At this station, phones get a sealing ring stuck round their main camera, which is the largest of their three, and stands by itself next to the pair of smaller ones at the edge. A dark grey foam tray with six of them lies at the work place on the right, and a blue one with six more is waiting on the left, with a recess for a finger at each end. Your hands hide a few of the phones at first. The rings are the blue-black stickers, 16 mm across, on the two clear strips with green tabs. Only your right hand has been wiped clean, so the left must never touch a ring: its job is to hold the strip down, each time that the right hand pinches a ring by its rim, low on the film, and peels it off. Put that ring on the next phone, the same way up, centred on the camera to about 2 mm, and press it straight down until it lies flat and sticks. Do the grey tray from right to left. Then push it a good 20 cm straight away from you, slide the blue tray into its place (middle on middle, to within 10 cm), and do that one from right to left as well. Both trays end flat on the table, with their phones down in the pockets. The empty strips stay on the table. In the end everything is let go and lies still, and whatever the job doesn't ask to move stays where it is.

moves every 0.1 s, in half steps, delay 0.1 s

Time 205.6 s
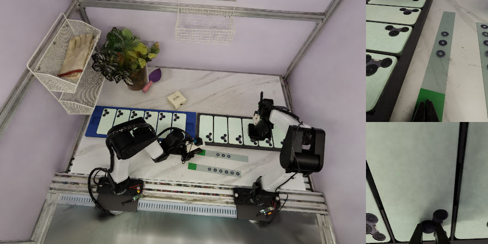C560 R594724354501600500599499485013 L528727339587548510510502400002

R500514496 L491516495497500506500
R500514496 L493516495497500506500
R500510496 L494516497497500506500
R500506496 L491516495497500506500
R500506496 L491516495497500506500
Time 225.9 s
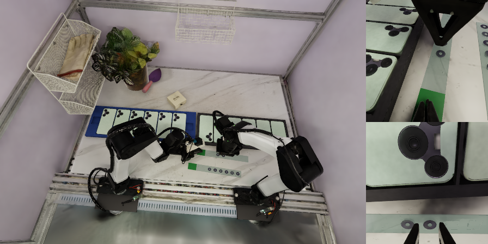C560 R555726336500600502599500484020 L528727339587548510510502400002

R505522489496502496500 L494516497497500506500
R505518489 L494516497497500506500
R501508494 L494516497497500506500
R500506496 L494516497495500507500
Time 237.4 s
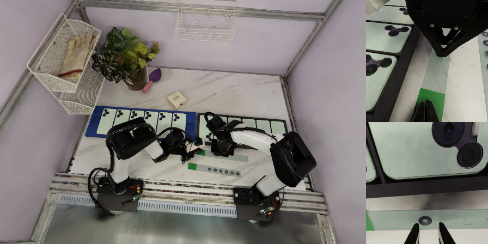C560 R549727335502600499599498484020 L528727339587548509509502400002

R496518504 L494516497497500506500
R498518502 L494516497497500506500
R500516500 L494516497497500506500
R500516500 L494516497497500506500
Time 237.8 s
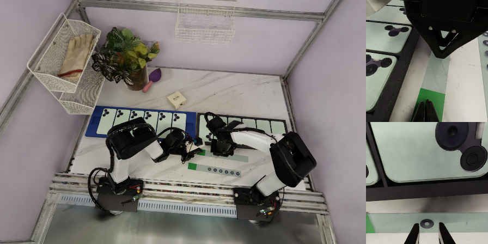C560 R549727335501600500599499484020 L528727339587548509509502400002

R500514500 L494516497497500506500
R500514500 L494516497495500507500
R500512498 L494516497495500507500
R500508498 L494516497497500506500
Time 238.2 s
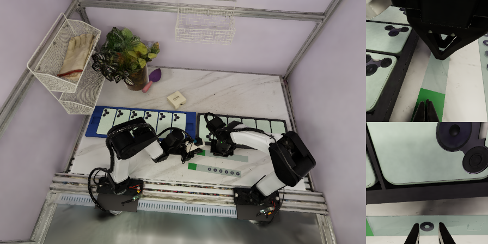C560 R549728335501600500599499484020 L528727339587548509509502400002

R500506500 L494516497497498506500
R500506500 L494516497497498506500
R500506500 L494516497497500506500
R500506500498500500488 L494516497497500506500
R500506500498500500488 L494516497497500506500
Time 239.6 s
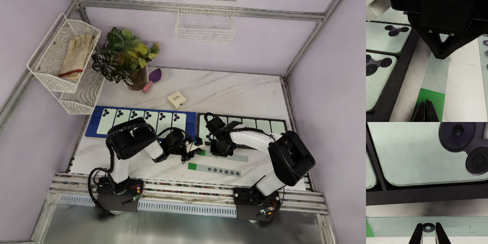C560 R548728335501600500599499484013 L528727339588547509509502400002

R495400513 L494516497497498508500
R484400538 L494516497497498506500
R477416553 L494516497497500506500
R484446544 L494516497497500506500
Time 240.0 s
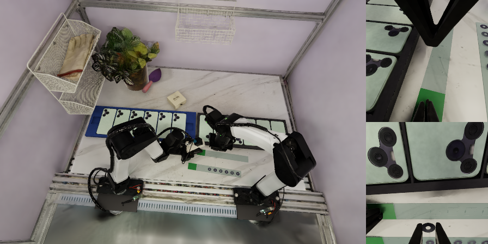C560 R544716342499600502599501484013 L528727339588547509509502400002

R484474544494500497500 L494516497497500506500
R489484545494500497500 L494516497497500506500
R483484552 L494516497497500506500
R486484542 L494516497497500506500
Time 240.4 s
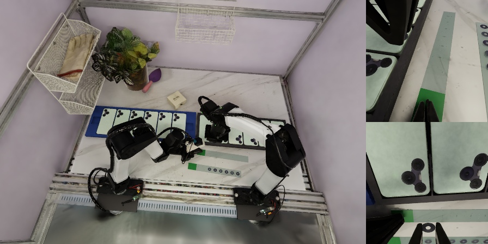C560 R540715350501600500599499484013 L528727339588547509509502400002

R491490531 L494516497497500506500
R494496525 L494516497497500506500
R495498527 L494516497497498506500
R494498525 L494516497497498506500
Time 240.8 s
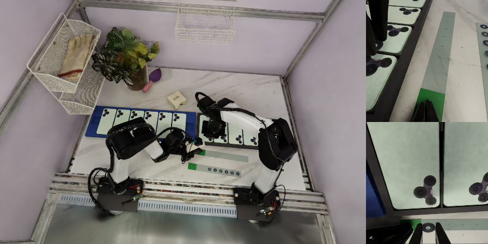C560 R538716354502600499599498484013 L528727339588547509509502400002

R494494525 L494516497497500506500
R492492525 L494516497497500506500
R493492527 L494516497497500506500
R491492527 L494516497497500506500
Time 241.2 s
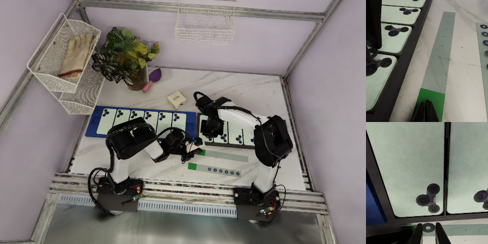C560 R537718355502600498599497484013 L528727339588547509509502400002

R492492525 L494516497497500506500
R494488521 L494516497497500506500
R498486518 L494516497497498506500
R498484516 L494516497497498506500
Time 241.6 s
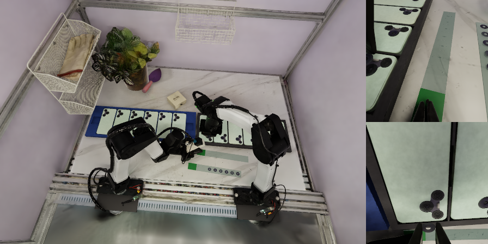C560 R537719357502600498599497484013 L528727339588547509509502400002

R498484516 L494516497497500506500
R498484516 L494516497497500506500
R497484514 L494516497497500506500
R499486510 L494516497497500506500
R500492504 L494516497497500506500
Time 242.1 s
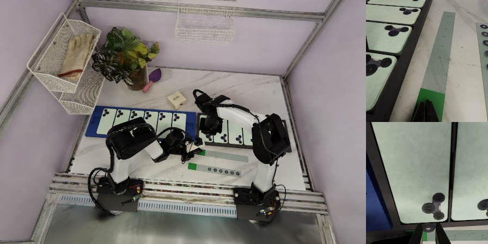C560 R536718359501600500599499484013 L528727339588547509509502400002

R502496498 L494516497497500506500
R502498496 L494516497497498506500
R502498496 L494516497497498506500
R500498496 L494516497497500506500
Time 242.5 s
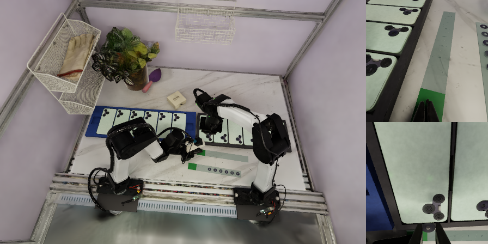C560 R537717359501600500599499484013 L528727339588547509509502400002

L494516497497500506500
L494516497497500506500
L494516497497500506500
L494516497497498506500
R500504502 L494516497497500506500
R502510502 L494516497497500506500
R502518502 L494516497497500506500
R502526502 L494516497497500506500
R502534500 L494516497497500506500
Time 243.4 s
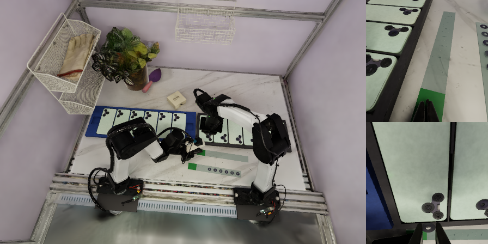C560 R537718359501600499599499484013 L528727339588547509509502400002

R504538498 L494516497497500506500
R502536498 L494516497497500506500
R504536498 L494516497497498506500
R504536498 L494516497497498506500
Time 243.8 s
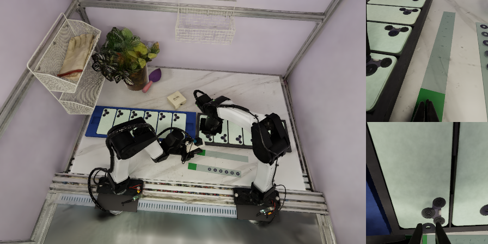C560 R537720359500600500599499484013 L528727339588547509509502400002

R504534498 L494516497497500506500
R504534498 L494516497497500506500
R504534498 L494516497497500506500
R504530496 L494516497497500506500
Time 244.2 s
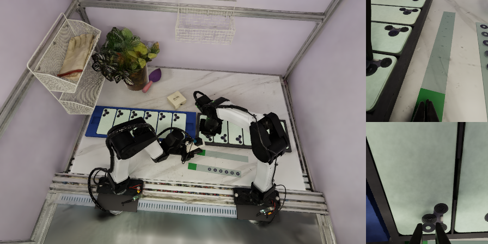C560 R537723359500600500599500484013 L528727339588547509509502400002

R506526495 L494516497497500506500
R504522496 L494516497497500506500
R504520496 L494516497497500506500
R504520496 L494516497497500506500
R504520496 L494516497497498506500
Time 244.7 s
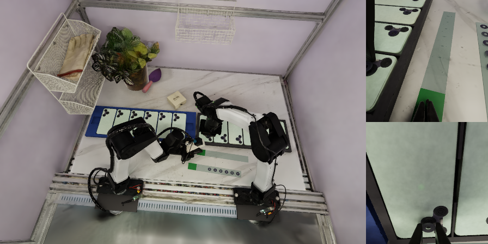C560 R537723359501600500599499484013 L528727339588548509509502400002

R502518498 L494516497497498506500
R502510498 L494516497497500506500
R502506498 L494516497497500506500
R502506498 L494516497497500506500
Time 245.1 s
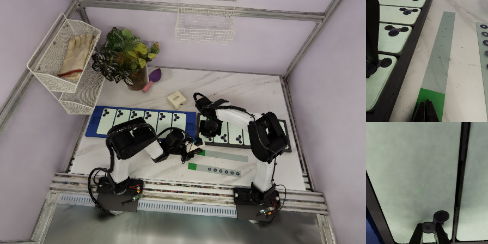C560 R537725359500600499599499484013 L528727339588547509509502400002

R502506498 L494516497497500506500
R502506498 L494516497497500506500
R502506498500500498527 L494516497497498506500
R502506498500500498527 L494516497497500506500
R508506497500500496517 L494516497497500506500
R522506496499502490500 L494516497497500506500
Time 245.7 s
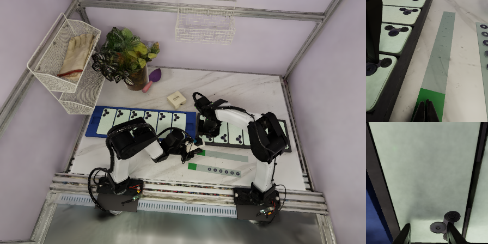C560 R534725359497600501599504485039 L528727339588547509509502400002

R522508496499502490500 L494516497497500506500
R521508494499502490500 L494516497497498506500
R520498496499502490500 L496502498497498506500
R520488496497502490500 L500486500497500506500
R520472498499502490500 L500468500497500506500
R520456498499502490500 L502450502
R514442501499502492500 L509430507
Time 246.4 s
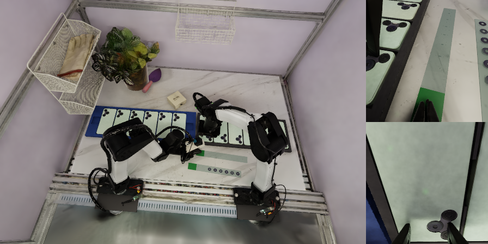C560 R536724358499600498599500484039 L526727338584554508510499400002

R507432505 L517412512505500493500
R505442506 L528412519511500487500
R506454503 L534418523514500480500
R506462501 L536432522514500480500
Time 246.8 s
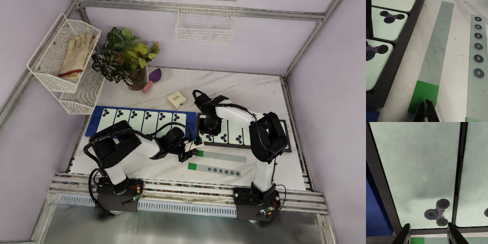C560 R536720358501600497599499484039 L523725336580560506511495401002

R505464506506500499500 L539434524516500478500
R503466508508500499500 L541428526518500476500
R503466510508500501500 L545424528517502472500
R501468510508500501500 L541428526517502474500
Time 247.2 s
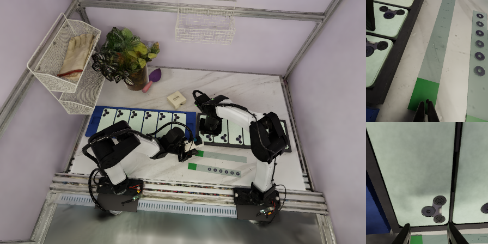C560 R537719358502600496599498484039 L524724337580560506511495401002

R499472508506500501500 L532440519514502476500
R500484504 L523458510510502483500
L515474505507502489500
R502504496 L508486501503502494500
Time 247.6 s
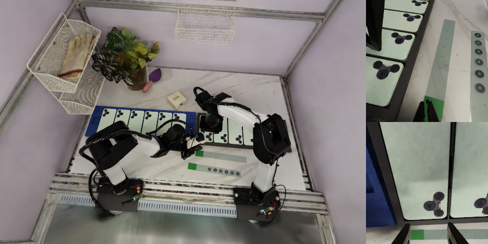C560 R536715359501600500599499484039 L527718340584553509511500401002

R500504498 L504492502
R500504498 L502496500
R500504498
R500504498
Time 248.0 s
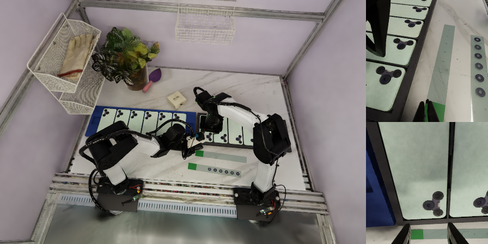C560 R537715359501600500599499484039 L528716340585551509511501401002

R500504498
R500504498
R500504498
R500504498
R500504498
R500504498
R500504498
R500504498
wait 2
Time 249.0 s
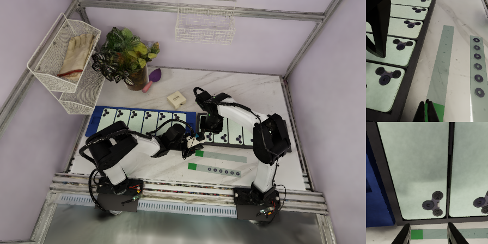C560 R537716359501600499599499484039 L528716340585551509510501401002

hold
hold
R525498489504500500540 L493500489
R554492474506498499540 L488498479
R571484469508496499523 L481500474
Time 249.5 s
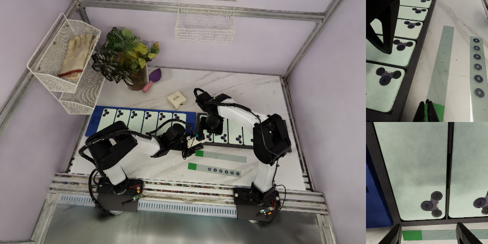C560 R540718356502600498599497485079 L528715340586550510510502401002

R576474478514496503500 L474512466
R575480482518494502500 L470522465497498506500
R576490476516492500500 L470522467497496506500
R576492476514492499500 L471518469498496504500
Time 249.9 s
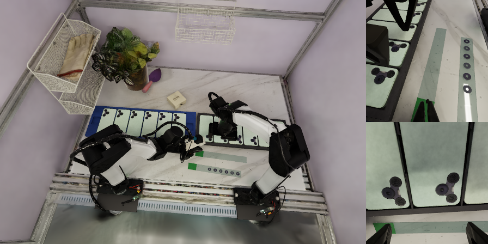C560 R553715349502600502599498484082 L525714334586550508508501400002

R574492478514492499500 L473514471
R574492480516490498500 L473514473
R576494478516490498500 L475512472
R578496476514490499500 L475512474
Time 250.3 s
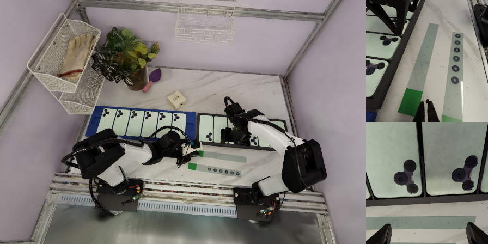C560 R566715343502600507599499486082 L522715329586550507508501400002

R576498478514490499500 L475512474
R549498489510490499500 L480514486
R534514495510488499500 L482516486
R522528500510488499500 L483518488
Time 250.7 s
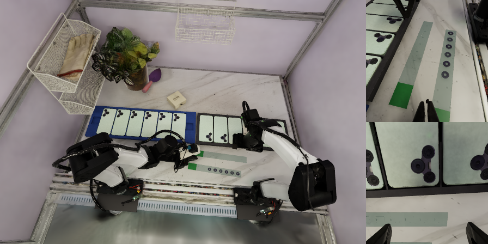C560 R576715339502599512599499487082 L520715326586550507508501400002

R524536498508490499500 L480518484
R521528504510492499500 L483514488
R516518514514494501500 L485512491
R510512515514494501500 L487512493
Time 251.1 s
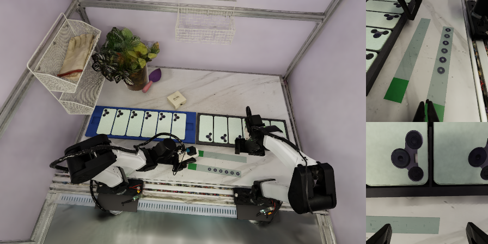C560 R580722336503599512600498490082 L518716323586550507508501400002

R506502516512496501500 L487518495500496502500
R502496518510496501500 L487524495
R500494516508498501500 L487528495
R499496512 L487534493
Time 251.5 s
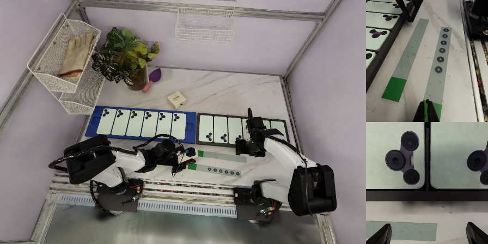C560 R581723337503599515600498492082 L518716322587549507507501400002

R499496510 L487536493498496504500
R499496510 L487530495
R501496508 L490524497
R501498506 L490518499
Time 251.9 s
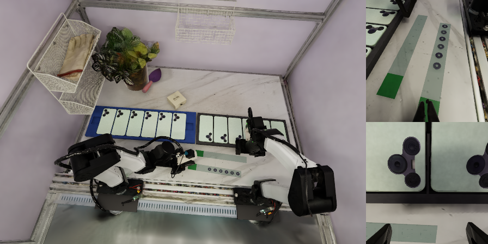C560 R581723338503599516600499492082 L517718321587549507507500400002

L490520499
L488522499501496506500
L488522499499496506500
L490520499499498506500
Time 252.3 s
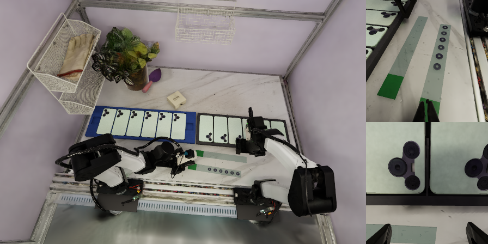C560 R581723338503598517600499492082 L517719321586550507508501400002

L494512501
L498506500
hold
hold
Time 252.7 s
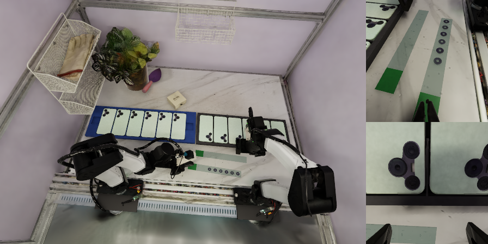C560 R581723338503598517600499492082 L516721321586551508509501400002

hold
hold
R500512500
R500526500
R500532500
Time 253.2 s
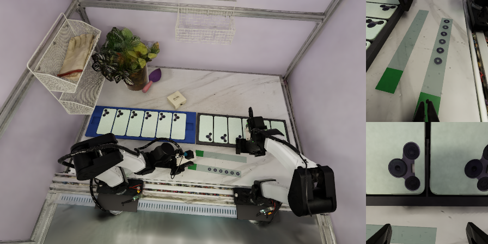C560 R581723338503598518600499492082 L516721321586551508509501400002

R500534502
R501522512
R500514518
R500508524
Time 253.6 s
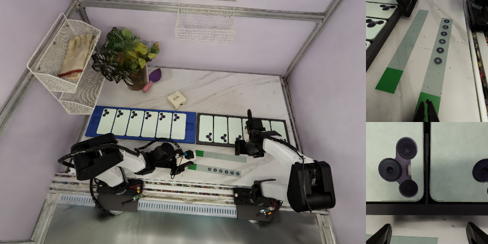C560 R581727339503598517600499492082 L516721321586551508509501400002

R501504530
R503498546
R502494562
R504494578
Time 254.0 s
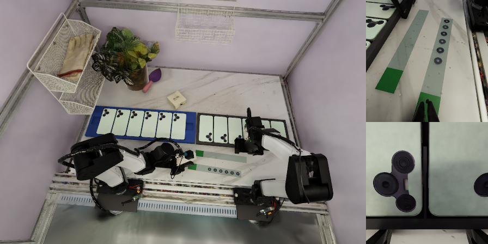C560 R582728341503599513600498491082 L516721321586551508509501400002

R504492600508498501500
R505492624516498500500
R500500500500500500500
R500500500
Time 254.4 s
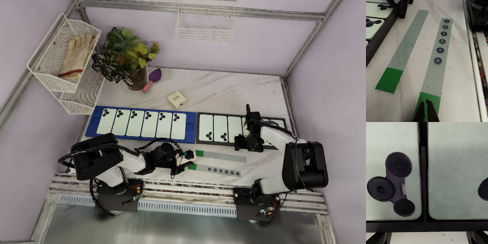C560 R582729343502600503600499492082 L516721321586551508509501400002

R499498494506500499500
hold
hold
hold
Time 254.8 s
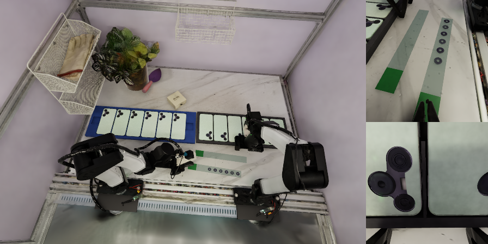C560 R582728342501600506600499492082 L516721321586551508509501400002

R500498504510500499500
R501494508522500498500
R501494512522500498500
R502492520516500496500
R503494532508500497500
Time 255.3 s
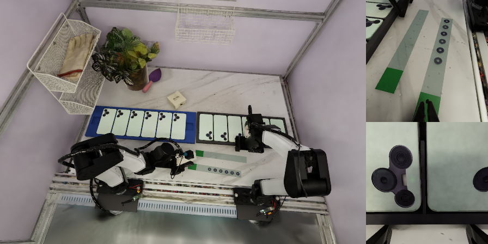C560 R582727343502599515600500491082 L516721321586551508509501400002

R505498532
R504496540
R503490552
R505488566510500499500
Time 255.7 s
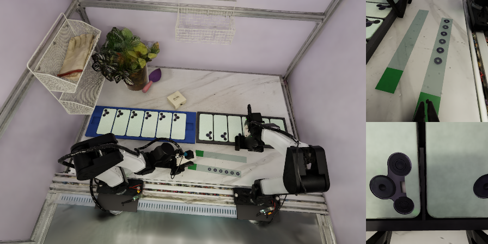C560 R583728343502600509600499491082 L516721321586551508509501400002

R506488580514500499500
R506488598520500500500
R507488612524500500500
R509488624526500499500
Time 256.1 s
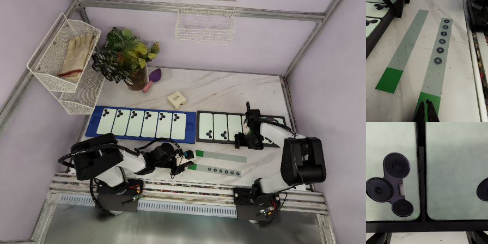C560 R583729346502600504600498492082 L516721321586551508509501400002

R509488630528500499500
R509488632528500499500
R509488630528500497500
R509488630528500497500
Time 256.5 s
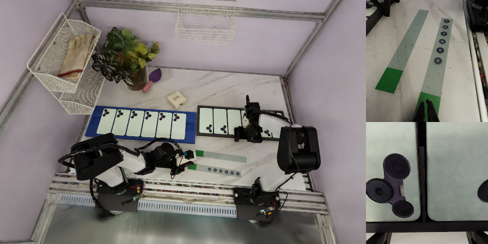C560 R584729356502600504600499492082 L516721321586551508509501400002

R509488628528500497500
R511490624526500499500
R512490621526500497500
R512490619524502498500
